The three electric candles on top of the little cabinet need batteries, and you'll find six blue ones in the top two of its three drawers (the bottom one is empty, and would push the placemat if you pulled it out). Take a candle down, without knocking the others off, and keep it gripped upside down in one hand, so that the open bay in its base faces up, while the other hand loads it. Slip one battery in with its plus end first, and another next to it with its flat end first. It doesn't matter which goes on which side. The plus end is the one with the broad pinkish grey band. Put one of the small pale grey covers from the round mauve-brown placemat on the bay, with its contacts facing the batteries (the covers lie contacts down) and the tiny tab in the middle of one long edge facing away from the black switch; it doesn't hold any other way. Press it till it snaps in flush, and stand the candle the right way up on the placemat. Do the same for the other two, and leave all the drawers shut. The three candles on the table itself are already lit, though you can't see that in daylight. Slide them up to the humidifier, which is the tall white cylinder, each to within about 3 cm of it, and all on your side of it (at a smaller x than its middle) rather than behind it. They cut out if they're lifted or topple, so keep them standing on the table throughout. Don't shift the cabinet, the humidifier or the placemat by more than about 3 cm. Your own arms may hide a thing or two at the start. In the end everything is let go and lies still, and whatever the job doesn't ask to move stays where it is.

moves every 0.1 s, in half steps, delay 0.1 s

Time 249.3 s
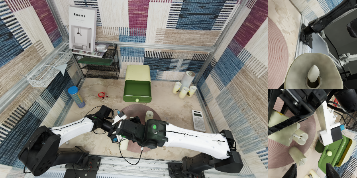C549 R498644317476573564474432568047 L493666305589520460488425435052

R512468583513580585500 L510538543622510458490
R512466583515580587500 L508542537607508465490
R512464583517578589500 L505542534596508470490
R514466583519578589500 L505536532580506474490
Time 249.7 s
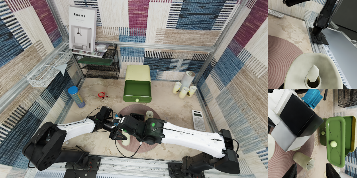C549 R500647326480566572515429569047 L494672309591522465474464410052

R516470583519576591500 L505530530566504477490
R516474583521574590500 L504536524547502483490
R514480581523574590500 L502542520533500489490
R512484579525572590500 L502546516521498494490
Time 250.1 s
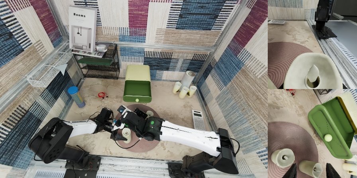C549 R503648336486557581559440553047 L494678310592523468469492405052

R512488577525570590500 L499546514514498497490
R516490575527568590500 L499534514512498497490
R517490573529566588500 L500524516512498497490
R513492565528556578500 L499512514512496497490
